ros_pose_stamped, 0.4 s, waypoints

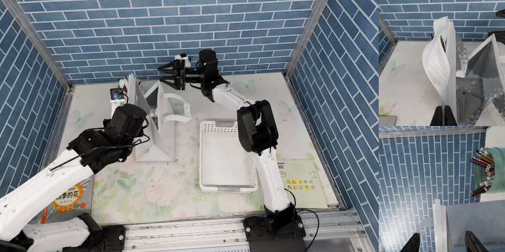R 526 55 259, 13 99 -1, -2 -1 -100, 49. L 313 165 290, 86 14 -49, 12 -99 -7, 4. Camera -113 -20 860, 55 -2 -83, -6 -100 -1
right_pose: {position: {x: 0.5258, y: 0.0553, z: 0.2594}, orientation: {x: -0.710, y: 0.051, z: -0.039, w: 0.702}}
right_gripper: {position: 0.0493}
left_pose: {position: {x: 0.3134, y: 0.1647, z: 0.2899}, orientation: {x: -0.862, y: -0.036, z: -0.502, w: 0.059}}
left_gripper: {position: 0.0040}

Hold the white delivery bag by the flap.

right_pose: {position: {x: 0.5258, y: 0.0553, z: 0.2586}, orientation: {x: -0.710, y: 0.052, z: -0.038, w: 0.701}}
right_gripper: {position: 0.0503}
left_pose: {position: {x: 0.3111, y: 0.1305, z: 0.2851}, orientation: {x: -0.859, y: -0.052, z: -0.507, w: 0.044}}
left_gripper: {position: 0.0000}
